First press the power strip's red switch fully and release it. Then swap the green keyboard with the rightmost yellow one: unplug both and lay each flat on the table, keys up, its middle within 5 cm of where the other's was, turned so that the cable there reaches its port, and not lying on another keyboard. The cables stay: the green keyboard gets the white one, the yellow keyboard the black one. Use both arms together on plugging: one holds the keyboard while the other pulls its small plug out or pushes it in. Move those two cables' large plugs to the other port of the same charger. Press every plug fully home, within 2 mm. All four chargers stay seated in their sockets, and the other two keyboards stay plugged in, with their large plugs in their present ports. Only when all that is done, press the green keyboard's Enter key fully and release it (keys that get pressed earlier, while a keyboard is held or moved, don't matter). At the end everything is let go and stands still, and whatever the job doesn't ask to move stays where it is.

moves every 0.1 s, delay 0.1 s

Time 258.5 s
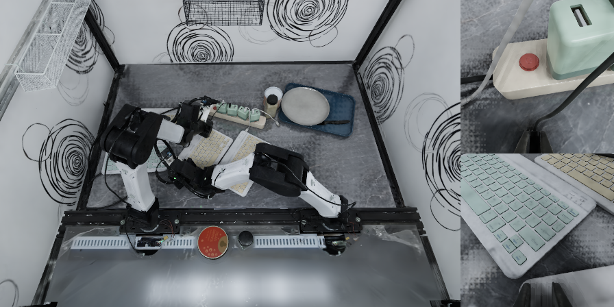C563 R449710339436556553564501577021 L481709393534569563588500452008

R543561497494503475500 L494506493495499501492
R543561498494503475500 L495506492496499502492
R542561498494503475500 L496506492496499502492
R543561498494503475500 L495505493496499502492
R543561498494503475500 L494505493496499501492
R543561498494503475500 L496503495497500501492
R543562498494503475500 L498501497498500500492
R535548499495503480500 L498500499
R526535500497502485500 L498500499499499500492
R517522501498502490500
R509510502499502495500 L498500499
R509510502499502495500 L498500499
R509511502499502495500
R509511502499502495500
R510511503499502494500
R510511503499502494500
R510511503499502494500
R510511503499502495500
R510511503499502495500
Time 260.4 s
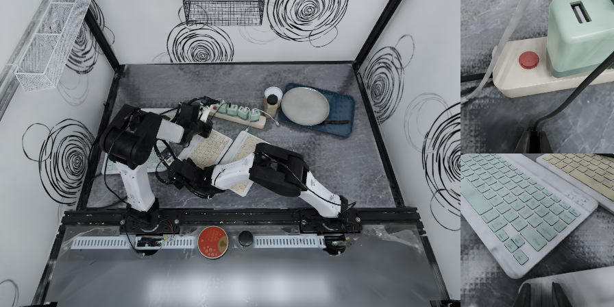C563 R449710338436556552563501577021 L480709393534570563588500452008

R510511503499503495500
R510511503499503495500
R510511503499503495500
R510511503499502494500
R510511503499502494500
R510511503499503495500 L499498501
R510511503499503495500 L500497503499500500492
R510511503499503495500 L501496504
R510511503499503494500 L501495505499501501492
R510511503499503494500 L501495505
R510511503499503494500 L501496504499501501492
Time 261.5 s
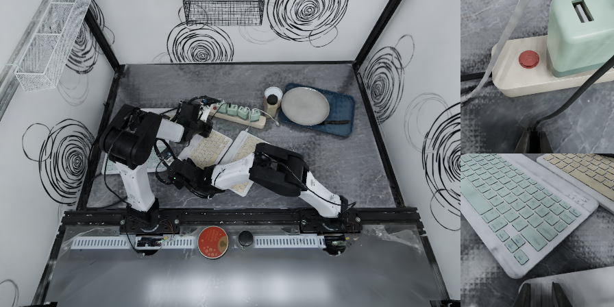C563 R448710338436556552563501577021 L480709393534571561588500452008

R510511503499503494500 L501496503
R510511503499503494500 L500497502499501501492
R510511503499503494500 L500497502
R510511503499503494500 L500497502
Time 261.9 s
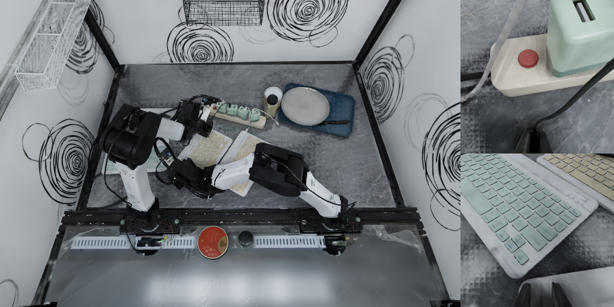C563 R448710338436556552563501577021 L480709393533573560587500452008

R510511503499503494500 L500496502
R510511503499503494500 L500497502
R510511503499503494500 L500497502
R510511503499503494500 L500497502
R510511503499503494500 L500496502
R510511503499503494500 L500496502
R510511503499503494500 L500496502
R510511503499503494500 L500496502
R510511503499503494500 L500497502
R510511503499503494500 L500497502
R510511503499503494500 L500496502
R510511503499503494500 L501494503
R510511503499503494500 L502492504501499499492
R510511503499503494500 L503490505
R510511503499503494500 L503488507502498499492
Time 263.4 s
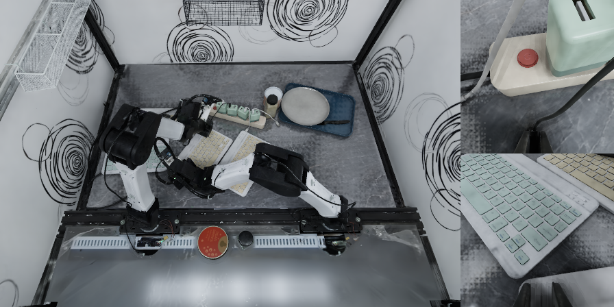C563 R448710338436556552563501577021 L480709393533574559587500451008

R510511504499503494500 L504489507502497499492
R510511503499503495500 L504489508503495499492
R510511503499503495500 L504490508504494498492
R510511503499503495500 L504491508504494498492
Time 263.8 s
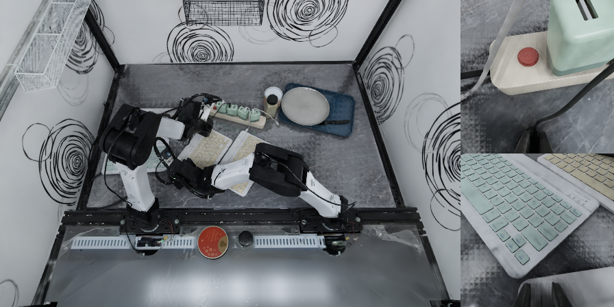C563 R448710338436556552563501577021 L480709392531575559588500452008

R510511503499503495500 L503492508504495498492
R510511503499503495500 L502492507504496498492
R510511503499503495500 L502493506504497498492
R510511503499503495500 L502494505504497498492
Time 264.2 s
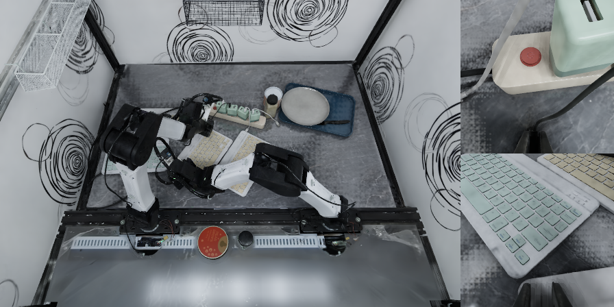C563 R448710338436556552563501577021 L480709392530575559589500455008

R510511503499503495500 L501495504504497498492
R510511503499503495500 L501496504504497498492
R510511503499503495500 L501496504504497498492
R510511503499503495500 L501496504503498499492
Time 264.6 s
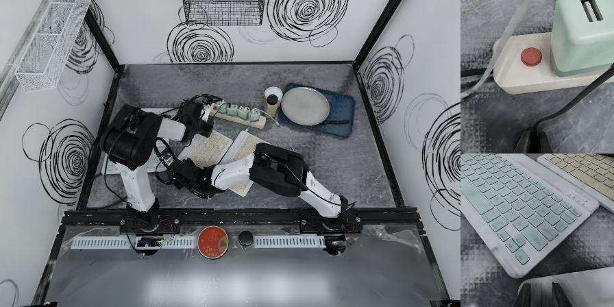C563 R448710338436556552563501577021 L480709392530574561590500456008

R510511503499503495500 L501496503503498499492
R510511503499503495500 L501496503502498499492
R510511503499503495500 L501496503502498499492
R510511503499503495500 L501496503
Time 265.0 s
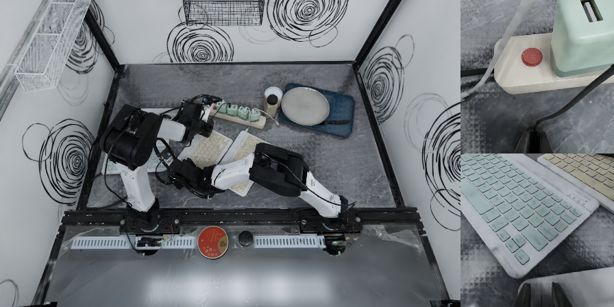C563 R448710338436556552563501577021 L480709392530573561590500456008

R510511503499503495500 L501496503
R510511504499503495500 L501496503
R510511503499503495500 L501496503
R510511503499503495500 L501497503
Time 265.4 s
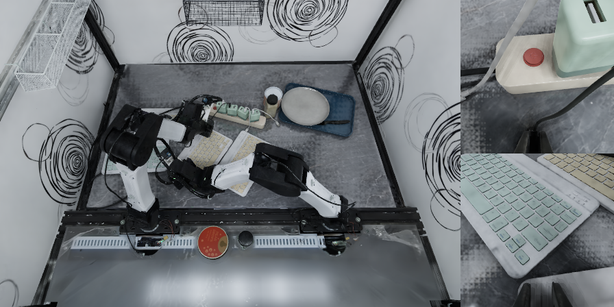C563 R448710338436556552563501577021 L480709392529573562591500458008

R510511503499503495500 L501497503
R510511503499503495500 L501497503
R510511503499503495500 L501497503
R510511503499503495500 L501497503
R510511503499503495500 L501497503
R510511503499503495500 L501497503
R510511503499503495500 L501497502
R510511503499503495500 L501498502
R510511503499503495500 L501498502
R510511503499503495500 L501498502
R510511503499503495500 L501498502
R510511503499503495500 L501498502
R510511503500503495500 L501498502
R510511503499503495500 L501498502
R510511504499503495500 L501498502
R510511503499503495500 L501498502
R517522502498503491500 L498501499499500500492
R524534501497503486500 L496505497498500501492
R531545500496503482500 L495506496497500501492
R538555499495503478500 L494507495496500502492
R538555499495503478500 L494508495496500501492
R537554499495503478500 L493507495496500501492
R537554499495503478500 L493508495496500501492
R537554499495503478500 L492508496496499502492
R537554499495503478500 L492508495496500502492
R537554499495503478500 L491508495496499502492
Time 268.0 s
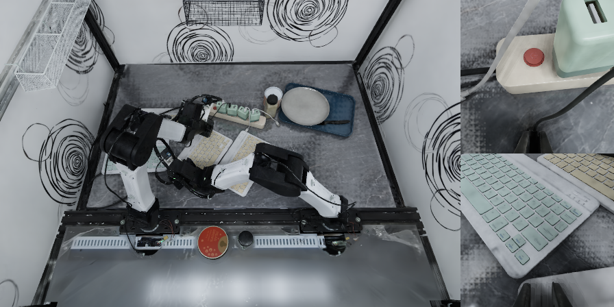C563 R448710338436557552563501577021 L480709392529573562591500458008

R537554499495503479500 L491509495496499502492
R537554499495503479500 L490509495496499502492
R537554499495503479500 L490510494495499503492
R537554499495503479500 L490511492495499503492
R537554499495503479500 L491512491494499503492
R537554499495503479500 L492513489494499503492
R537554499495503479500 L492513488494499504492
R537554499495503479500 L493514487494499504492
R537554499495503479500 L495510491496499503492
R537554499495503479500 L497506495498499502492
R530543500496503483500 L496505496
R523532501497503487500 L497504497499500501492
R517522503498503491500 L496504497
R510511504499503495500 L497504496
R511512504499503495500 L497505496
R511512504499503494500 L497505496
R511513504499503494500 L497505496
R511512504499503494500 L497504496
R511513504499503494500 L498505496
R511512504499503494500 L498505496
R511512504499503494500 L498504496
R511512504499503495500 L498503497
R511513504499503494500 L498503497
R511512504499503494500 L498504497
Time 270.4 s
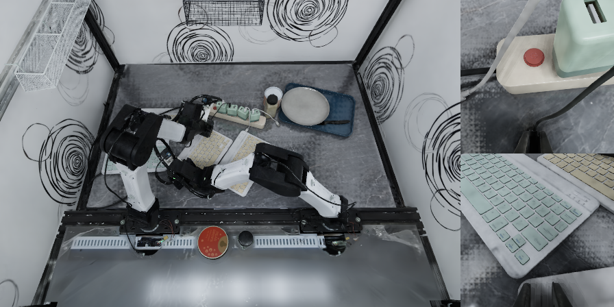C563 R448710338436557552563501577021 L480709392529573562590500457008

R511512504499503494500 L498503497
R511512504499503495500 L498503497
R511512504499503494500 L498503497
R511512504499503494500 L498503497
R511512504499503494500 L498503497
R511513504499503494500 L498503497
R511513504499503494500 L498503497
R511512504499503494500 L500500500
R511512504499503494500 L502497502
R511512504499503495500 L502497504496500502492
R511512504499503494500 L503497505495500503492
R511513504499503494500 L502497504495500503492
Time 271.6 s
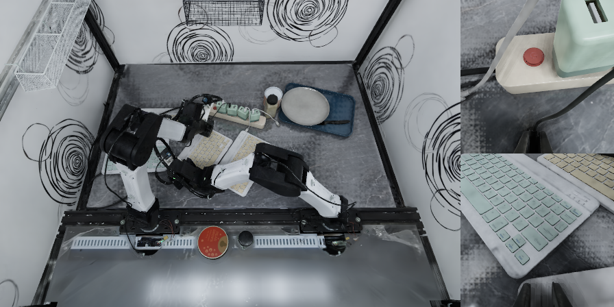C563 R448710338436557552563501577021 L480709392529575560590500457008

R511512504499503494500 L502498504496500503492
R511513504499503494500 L502500503498500502492
R511513504499503494500 L501502502
R511513504499503494500 L501502502
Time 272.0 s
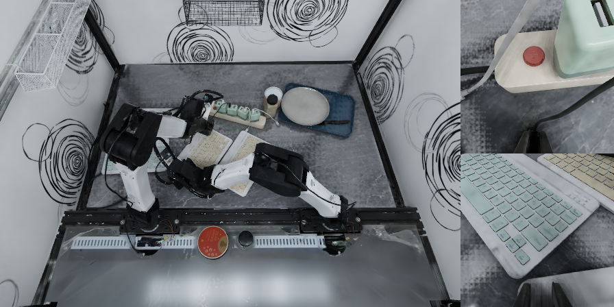C563 R448710338436557552563501577021 L480709392527578557590500457008

R511513504499503494500 L501503501
R511513504499503494500 L501502501
R511513504499503494500 L501502501
R511513504499503494500 L501502501
R511513504499503494500 L501502501
R511513504499503494500 L501502501
R511513504499503494500 L501502502
R511513504499503494500 L501502502
R511513504499503494500 L501502502
R511513504499503494500 L501502502
R511512504499503494500 L501502501
R511513504499504494500 L501502502
R511513504499503494500 L501502502
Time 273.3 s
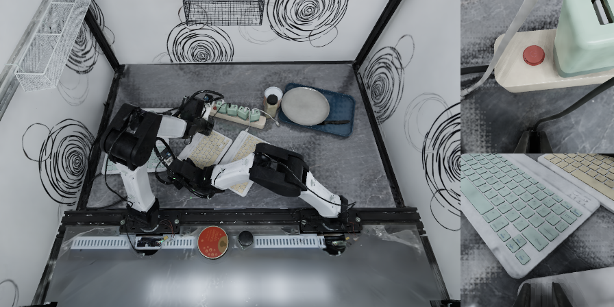C563 R448710338436557552563501578021 L480709392527578557590501457008

R511513504499503494500 L501502502
R521528502498503489500 L500502499499500501492
R531543500496503483500 L498503497
R540558497494503477500 L497504495497500501492
R550572495493503471500 L495506494497499501492
R551572496493503472500 L494507492496499502492
R551571498493504472500 L493509490495499502492
R551569500494504472500 L492510488494499503492
R552569501494505472500 L490511486493499504492
R552569501494505472500 L488512486492499504492
R552569501494505472500 L486513485492498504492
R552569501494505472500 L489513483492499504492
R552569501494505472500 L491513482492499504492
R552569501494505472500 L490513483492499504492
R552569501494505472500 L488513483492498504492
R552569501494505472500 L488513483492498504492
R552569501494505472500 L488513483492499504492
R552569501494505472500 L494507491496499502492
R552569501494505472500 L500500500500500499492
R541553502496504478500
R530538502497504484500
R519523503498504490500
R509509504500503496500
R511512504499503495500
R511512504499503495500
R511513504499503495500
R511513504499503495500
R511513504499503495500
R511513504499503495500
R511513504499503495500
R511512504499503495500
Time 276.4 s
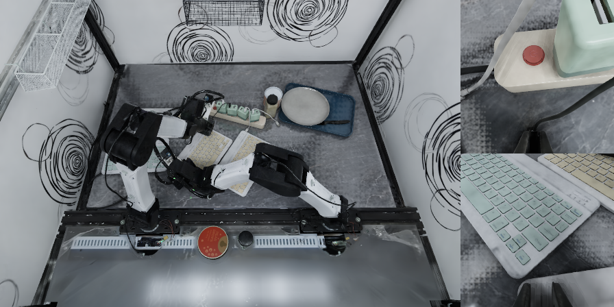C563 R448710338436557552563501578021 L480709392526578557590501457008

R511513504499503495500
R511513504499503495500
R511512504499503495500
R511513504499503495500
R511513504499503495500
R520531499497502488500 L499502498
R528550493495500482500 L498503497498500501492
R544571490492500473500 L497505495497500501492
R560591486490500465500 L495507492496499502492
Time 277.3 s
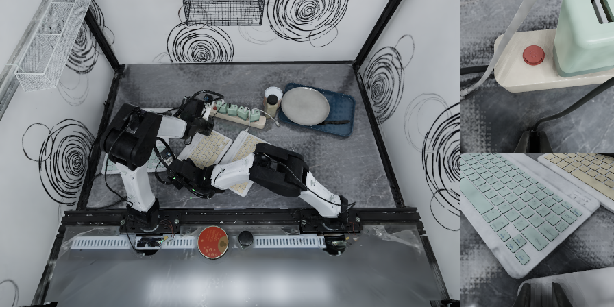C563 R448710338436557552563501578021 L480709392527578557590501457008

R569598487489501461500 L493512488493499503492
R576603488489502458500 L490516483491499505492
R578602491490503458500 L487521477489499506492
R580601495490504458500 L484525472486498507492
R582599498491505457500 L481530466484499508492
R585600502492506457500 L479534461481500510492
R587600504492507456500 L476537457479501510492
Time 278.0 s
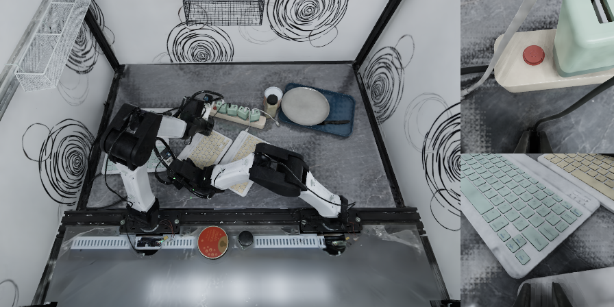C563 R448710338436557552563501578021 L480709392527577557590500457008

R589599507493508456500 L473538456478502510492
R590599507493509456500 L476539452477503511492
R591600509493509455500 L478540448477503512492
R591600509493509455500 L477540449477501512492
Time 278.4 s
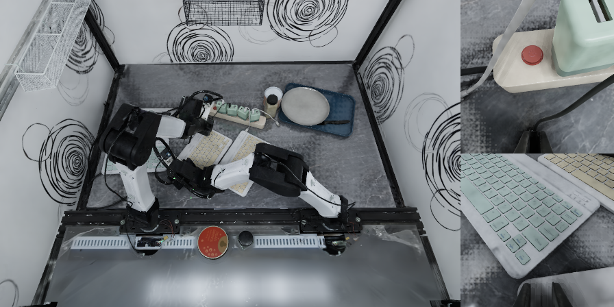C563 R448710338436557552563501578021 L480709392529577557589500455008

R591600508493509455500 L475540451477501512492
R590599508493509456500 L475540451476500512492
R590599508493509456500 L475540450476500511492
R584599500491506457500 L484526468484501508492
